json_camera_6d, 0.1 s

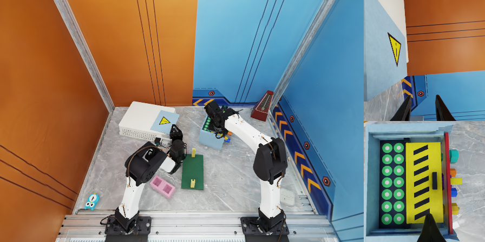R 207 46 941, 20 22 96, 93 28 -26, 0. L -46 41 952, -19 -77 61, 7 -63 -77, 34. Camera 900, 0 -64 -77
{"right": {"position": [0.207, 0.046, 0.941], "rotation": [0.319, -0.936, 0.148, 0.927, 0.276, -0.256], "gripper": 0.000}, "left": {"position": [-0.046, 0.041, 0.952], "rotation": [-0.980, 0.104, -0.172, 0.068, -0.631, -0.773], "gripper": 0.034}}

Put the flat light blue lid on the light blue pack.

{"right": {"position": [0.207, 0.046, 0.941], "rotation": [0.319, -0.936, 0.150, 0.927, 0.276, -0.255], "gripper": 0.000}, "left": {"position": [-0.044, 0.058, 0.961], "rotation": [-0.968, 0.188, -0.167, 0.008, -0.640, -0.768], "gripper": 0.035}}
